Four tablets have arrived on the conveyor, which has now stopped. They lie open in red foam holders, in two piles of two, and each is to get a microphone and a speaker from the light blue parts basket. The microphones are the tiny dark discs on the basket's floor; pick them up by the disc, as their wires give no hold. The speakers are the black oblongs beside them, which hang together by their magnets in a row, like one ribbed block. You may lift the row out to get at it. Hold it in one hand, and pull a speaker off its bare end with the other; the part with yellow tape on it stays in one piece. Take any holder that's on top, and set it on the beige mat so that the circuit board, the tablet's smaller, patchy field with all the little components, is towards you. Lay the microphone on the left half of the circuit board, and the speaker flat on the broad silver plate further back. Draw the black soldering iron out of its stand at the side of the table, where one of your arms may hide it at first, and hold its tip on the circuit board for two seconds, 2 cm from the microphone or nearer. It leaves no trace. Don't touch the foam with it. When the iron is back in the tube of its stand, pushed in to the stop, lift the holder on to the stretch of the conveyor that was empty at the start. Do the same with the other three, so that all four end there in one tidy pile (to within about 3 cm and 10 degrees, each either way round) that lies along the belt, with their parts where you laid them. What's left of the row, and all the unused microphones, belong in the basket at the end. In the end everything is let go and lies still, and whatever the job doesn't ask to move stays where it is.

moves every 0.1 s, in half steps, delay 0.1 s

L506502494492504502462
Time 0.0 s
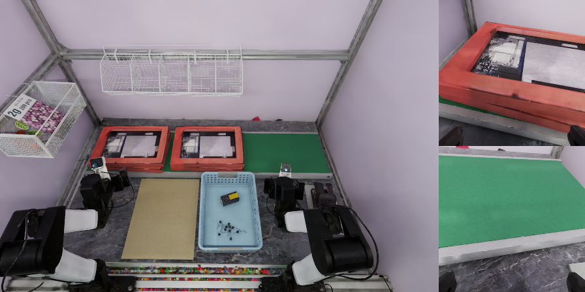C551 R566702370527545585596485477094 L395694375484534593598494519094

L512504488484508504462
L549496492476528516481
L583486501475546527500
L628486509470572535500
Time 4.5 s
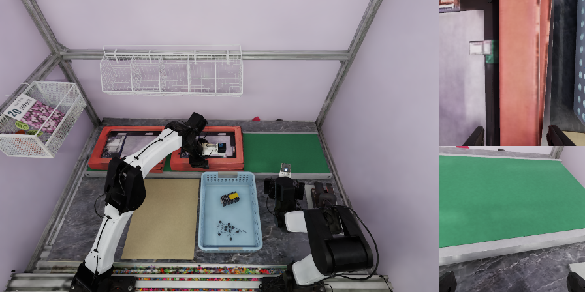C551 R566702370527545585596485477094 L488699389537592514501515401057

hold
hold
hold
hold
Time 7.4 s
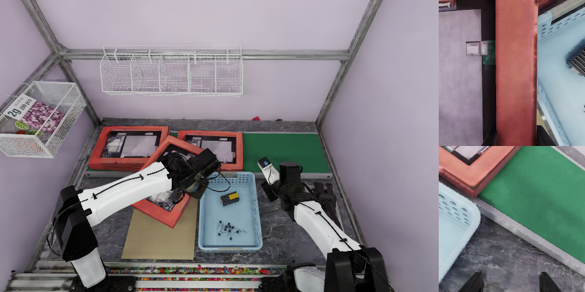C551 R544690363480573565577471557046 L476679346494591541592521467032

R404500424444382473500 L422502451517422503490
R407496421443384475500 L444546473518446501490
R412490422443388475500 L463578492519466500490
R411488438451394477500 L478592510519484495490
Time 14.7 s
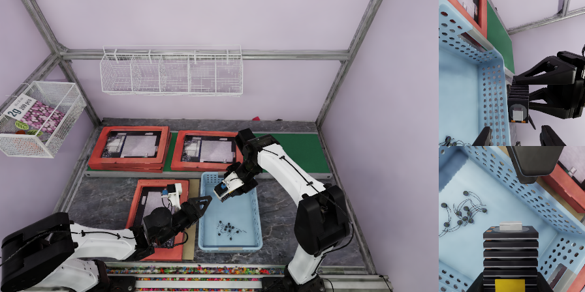C551 R508682346458590490439480577036 L492679336573516567529405491045

R495466497505500508490 L530474492506514490500
R497478498503500507490 L528482489506516494500
R498492499 L529488487505516496500
L529488487505516496500
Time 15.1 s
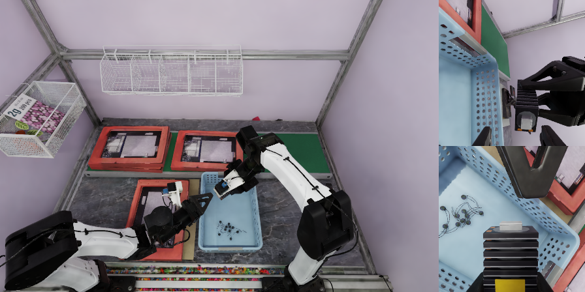C551 R507677345454589493440475576036 L492676337573513568527404490045

L526490488505516496500
R501504503 L520496486504514498500
R501504503 L514498488503512499500
R502504501 L508498491502508501500
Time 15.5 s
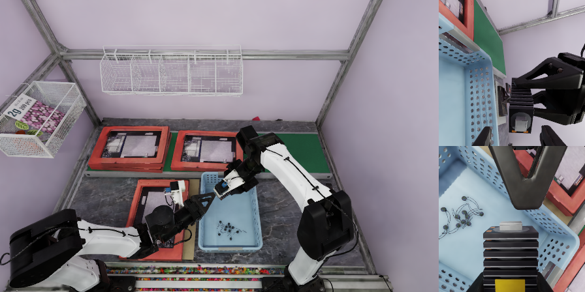C551 R507677345454589493440475576036 L495675336576511564524404487045

R501504503 L505500496
hold
hold
hold
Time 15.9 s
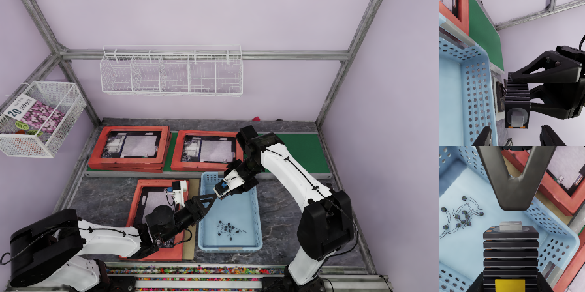C551 R507677345454589493440475576036 L496675335578510562524404486045

L497502501
hold
hold
hold
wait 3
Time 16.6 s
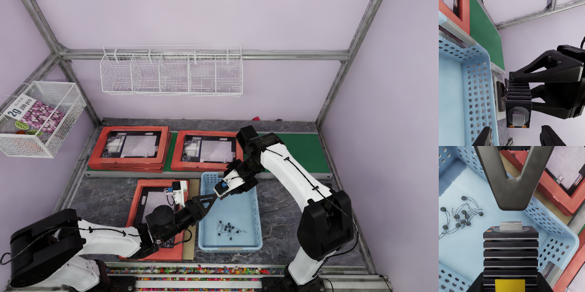C551 R507677345454588493440475576036 L496675335578511562525404486045

hold
hold
hold
L508496507
L515494514501498498500
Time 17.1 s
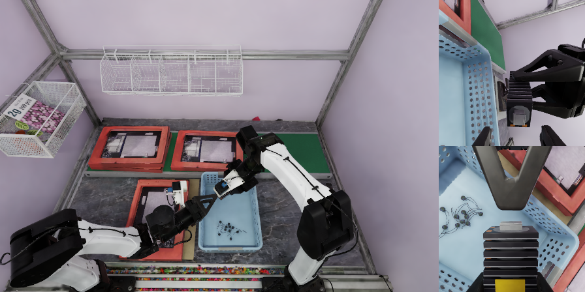C551 R507677345454589493440475576036 L496676335578511562525404486045

L523494521
L525504524
L516514516
L508516510
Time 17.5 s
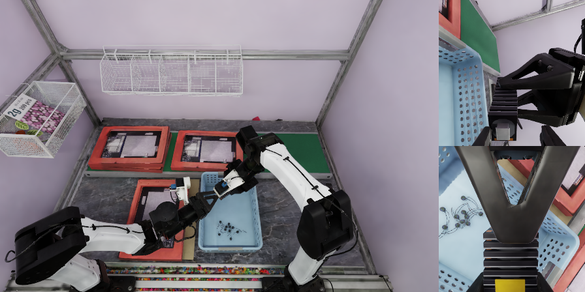C551 R507677345454589493440475576036 L500672338578509562522404485045

L502516504
L501516505
L502516504
L502516504
L501514505
L501508503
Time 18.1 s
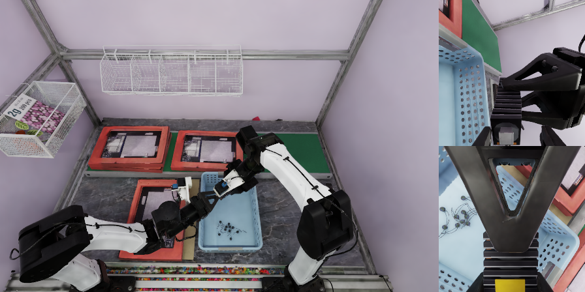C551 R507677345454589493440475576036 L500674338578510562524404486045

hold
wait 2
L495502504501498498500
L491502507500496500500
L493502508
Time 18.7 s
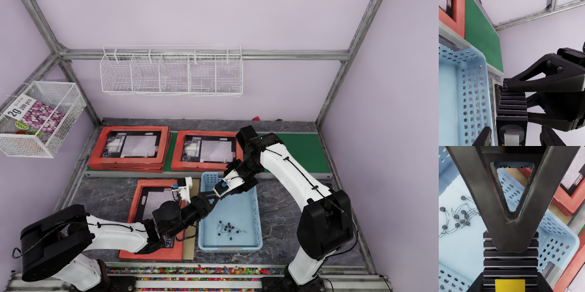C551 R507677345454589493440475576036 L500675339577511563525404486045

L493500503
L495500501
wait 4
L496500500
L494500499
L494500499
L494500499
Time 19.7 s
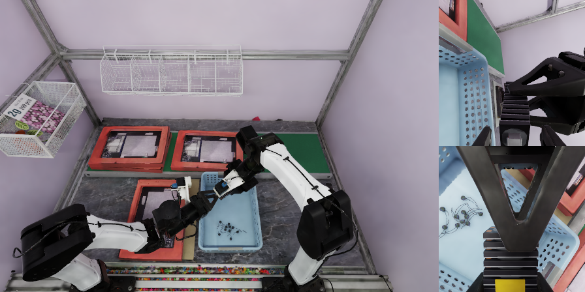C551 R507677345454589493440475576036 L499675339576511564525404487045

L497498498
L498496499
L498494499
L498494499
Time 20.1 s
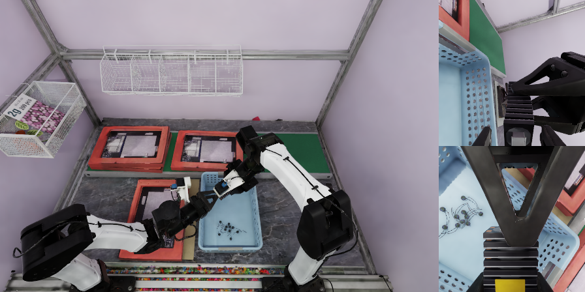C551 R507677345454589493440475576036 L499676339576511564525404487045

L498496499
L500496500
hold
hold
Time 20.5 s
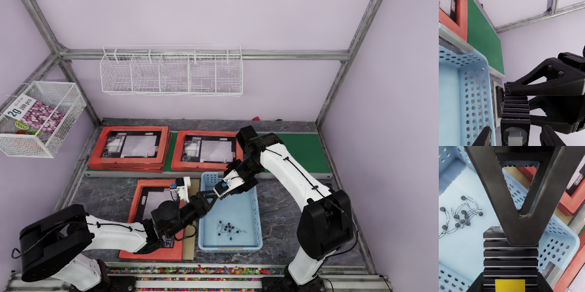C551 R507677345454589493440475576036 L498675339576511564524404487045

hold
L504500498
L508502498
L508502498
L508500498
L507502500
L507502500
L508502498
L508502498
L507502500
L507502500
L507502500
L504498500
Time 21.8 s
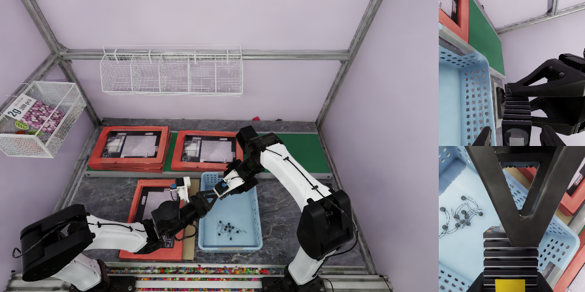C551 R507677345454589493440475576036 L499675339576511564525404487045

L503498499
hold
hold
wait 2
L500498500500502500469
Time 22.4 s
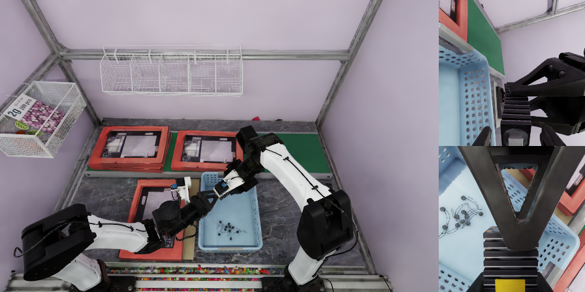C551 R507677345454589493440475576036 L499675339576511564525404487045

L502498501501502498469
L502498501501502498483
L500498500501500498491
L500498500500500500491
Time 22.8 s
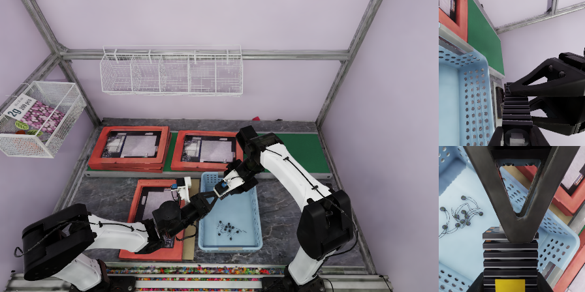C551 R507677345454589493440475576036 L499675339576510564524404487024

L500498500500500500491
R503500502500502500490
R509500505500504500490
R518500513500508500490
R526500523501514498490
R536508538501524498490 L489518484496504507490
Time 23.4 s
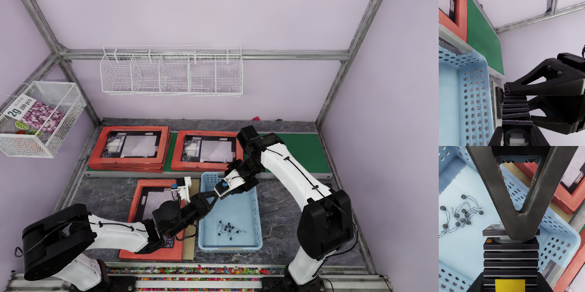C551 R509678347454589494442476578036 L499675339576510564524404486024

R538518549502532497490 L477536468492510514490
R521562550496544491490 L439566450479520539490
R504600551490552485490 L406592435467530562490
R490630543482554483490 L370614441452536588490
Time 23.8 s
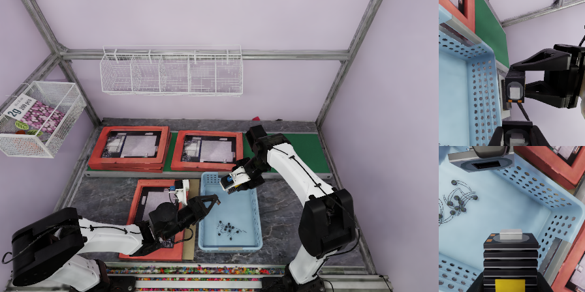C551 R515686351458591498456481588036 L493677335579521558532406490024

R483640541481554481490 L345648447436540611490
R482624534484546484490 L341654458430540624490
R485608528489536487490 L334632461429542626490
R490574517495522492490 L326602471432542625490
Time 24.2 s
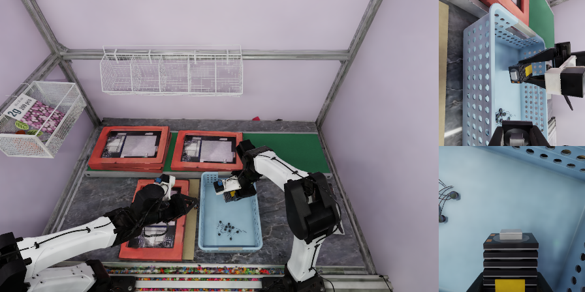C551 R514708353468594492474499597036 L474687337565563543569428502024

R493550508498510496490 L322586475433542623490
R494522506 L331584478435540617490
R492508509 L339580476439536610490
R493502508 L369578485451528590490
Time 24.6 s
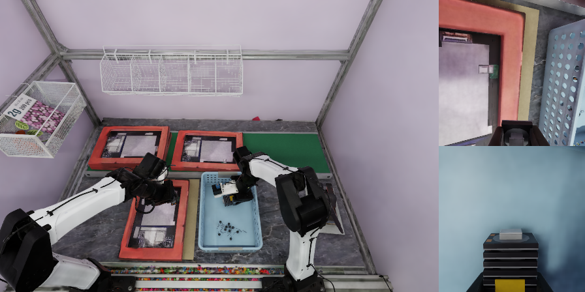C551 R514714353469595491478502597036 L457694344532593520594467504024

R494502506 L396572498463520569490
R494502506 L433568495477510542490
R494502506 L463562492488504521490
R495502504 L476548478488502512490
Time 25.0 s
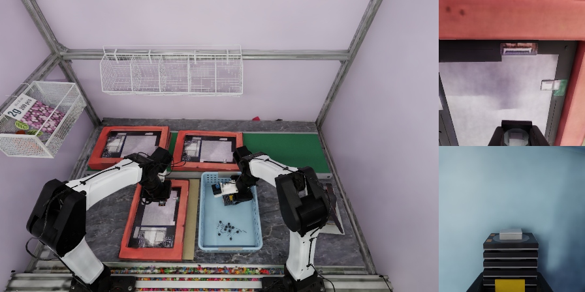C551 R513714353469595492478501598036 L445706348504600504600496498024

R496502502 L474544470487500511490
L474536470486500512490
L475528468486500512490
L475520471487500511490
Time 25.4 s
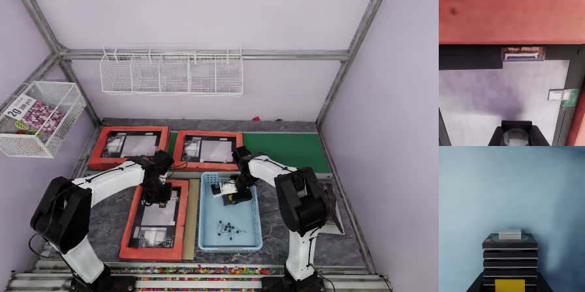C551 R513715354469595493479501598036 L446709348504600504600496498024

L475518471487498511490
L474518470487498511490
L474518470487498511490
L477516472488500509490
L483512478490500508490
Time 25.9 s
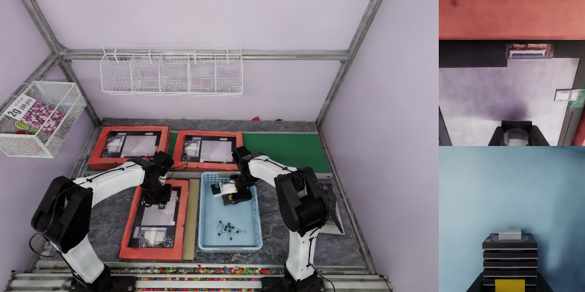C551 R513715354469595493479501598036 L444710347502600502600498498024

L489506487494500506490
L495502492
L498500496
hold
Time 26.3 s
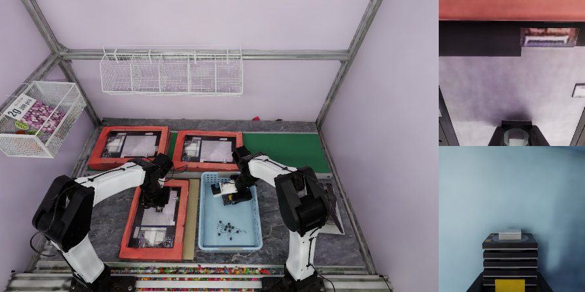C551 R513715354469595493479501598036 L442711344499600499600501498024

hold
hold
hold
R501498498498500499514 L501498498498500499525
R501496494497500498513 L499496497498500499525
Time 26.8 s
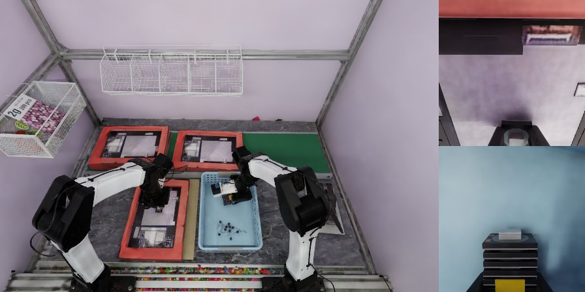C551 R513715354469595493479501598039 L442711344499600499600501498031

R504486489495500497510 L498488492497500501517
R507476485493500496500 L496480488495500501500
R501436503500512500500 L496450491497506501500
R496398523510522503500 L499422497501512498500
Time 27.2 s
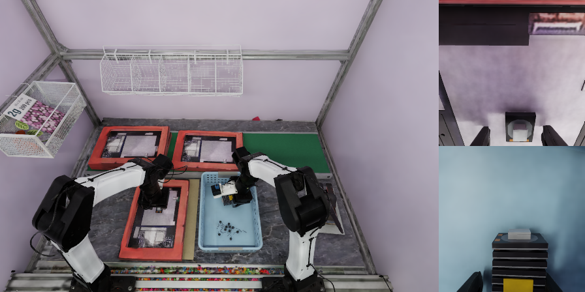C551 R513714352470595489479505598048 L441711342497600494600503498047

R479398520515562509500 L479396520512530491500
R468416507519600516500 L453384535522546487500
R468450472511624516500 L418386544524558487500
R472476457506636517500 L402392546526566488500
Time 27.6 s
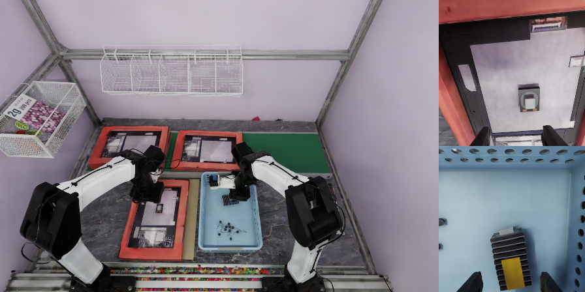C551 R511704351467594504507499600048 L436699345499600500599501486047

R477484461508640519500 L398402546524568487500
R480482463510642518500 L401408545524568484500
R479486464512630514500 L409408546525560485500
R479492462513620513500 L417408548527552486500
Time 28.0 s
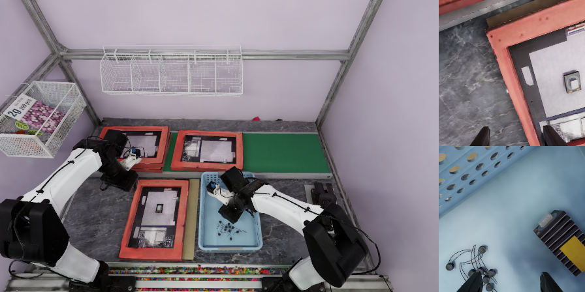C551 R506705334475594523566500575048 L413684354506599511592498462047

R478494471510582511500 L440424541525536489500
R480490479511550509500 L460442536521520492500
R489480503511530509500 L488470523511514493500
R496480514512518507500 L504482516509510493500
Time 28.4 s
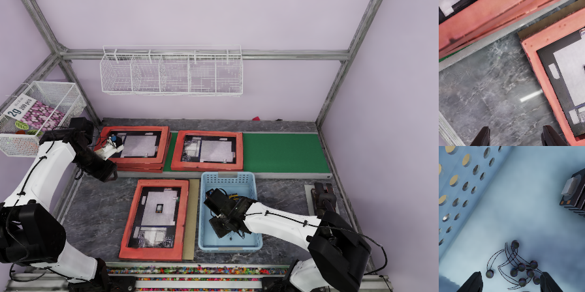C551 R502707327482594529583499555048 L403676358509598518588501453047

R499480518510512506500 L510484515509508493500
R499480518510508506500 L510484515509504493500
R498480515510506506500 L510484515509504493500
R498480515510504506500 L508482514509502493500
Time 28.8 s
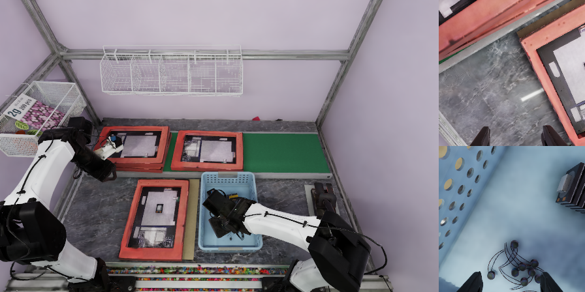C551 R502707327483594531586499551048 L403676358511598518587500450047

R496482514509504505500 L506484513508502495500
R496488511507502504500 L503488511507500497500
R498496508 L501494505
R497498505 L500498504
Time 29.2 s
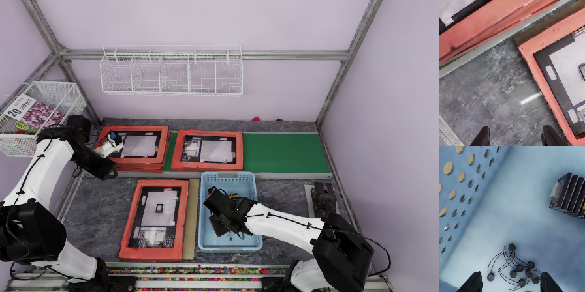C551 R502705328482592534587499550048 L404674359513597520586499449047

L500498504
L498498503
hold
hold
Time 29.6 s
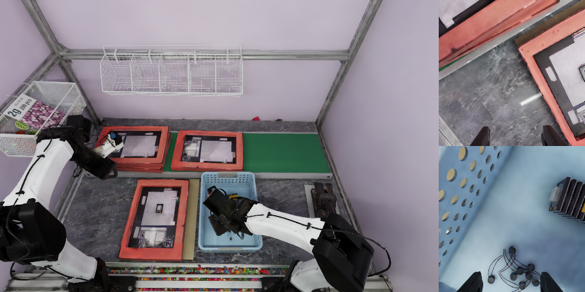C551 R502704329481592535587499549048 L404674359513597520586499450047

hold
hold
hold
R491500492501476503472
R479500488503454507472
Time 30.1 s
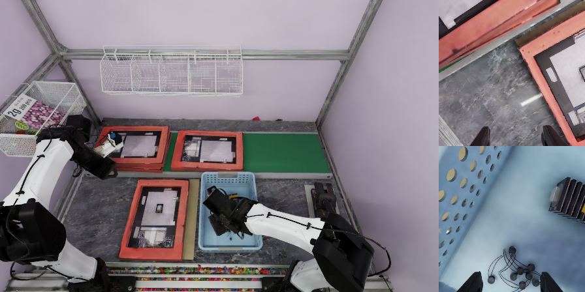C551 R502705329481592535587499550042 L404674360513597521586499450047

R473502475505426510485
R469502470506406513500
R472504465508396514500
R473504460508392514500
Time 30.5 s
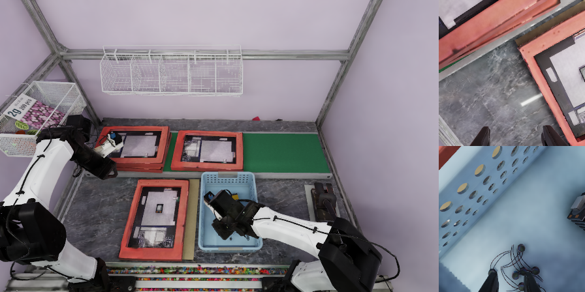C551 R501706326467590527564500577021 L404674360513597521586499450047

R475506457508392514500
R476504455509392517500
R477508465509402517500
R476512469507412516500
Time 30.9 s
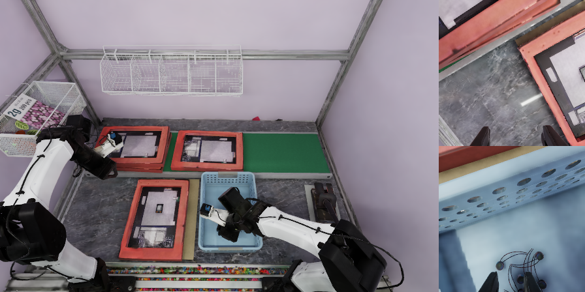C551 R500707322454588513523498597021 L404674360513597521586499450047

R481530481502442513500
R486542489498470508500
R490538489494486506500
R492530486492492505500
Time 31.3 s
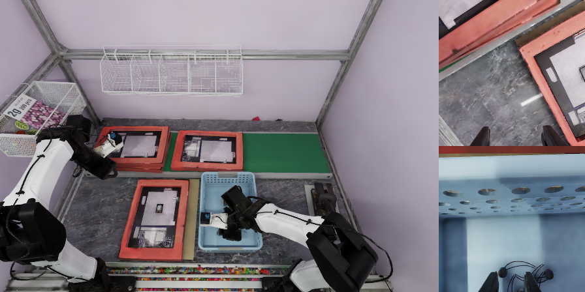C551 R499712321451587505504497600021 L404674360513597521586499450047

R494520487492494505500
R495518485491494504500
R495514485491494504500
R495510485491494504500
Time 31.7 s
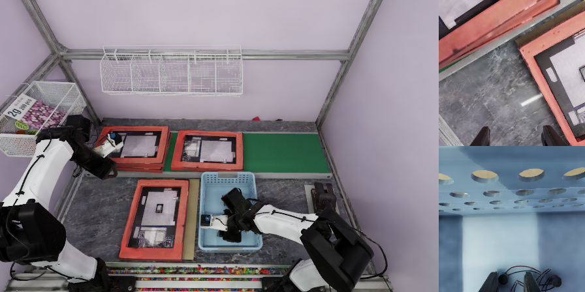C551 R499715321451587505504497600021 L404674360513597521586499450047

R498510485492494502500
R498510485492494502500
R498510485490494501500
R498510485490494501500
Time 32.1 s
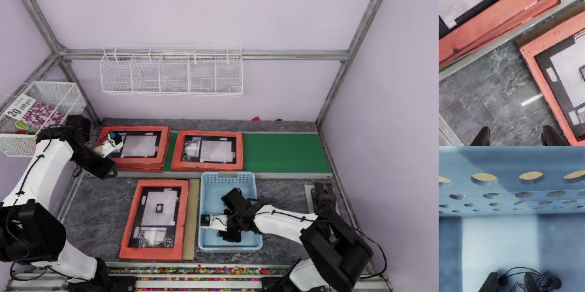C551 R499715321450587504503497600021 L404674360513597521586500450047

R499510486491496499500
R501510487493496500500
R502508489494498499500
R503508488495498497500
